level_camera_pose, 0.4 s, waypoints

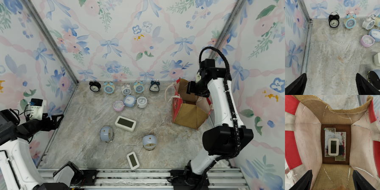R 309 531 441, 8 92 37, 97 2 -25, 67. L -458 535 291, 6 60 80, 100 0 -7, 81. Camera 796, 0 78 63, 100 0 0
R577633360508592537597502475067 L386634323506560580600500493081

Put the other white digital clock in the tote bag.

R563620359504589545599504484076 L386634323507560580600499492080
